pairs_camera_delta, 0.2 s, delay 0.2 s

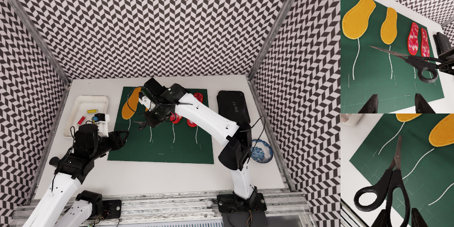R -79 36 792, -38 39 84, 71 -45 54, 29. L -197 86 769, 44 -29 85, 84 -21 -51, 46. Camera 877, 1 -54 -84

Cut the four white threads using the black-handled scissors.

R: position x=-13 y=+10 z=-12 rotation rx=-4.1 ry=-1.5 rz=-4.3 grip=-29 | L: position x=+18 y=+4 z=-24 rotation rx=-3.2 ry=+5.7 rz=-0.2 grip=-1
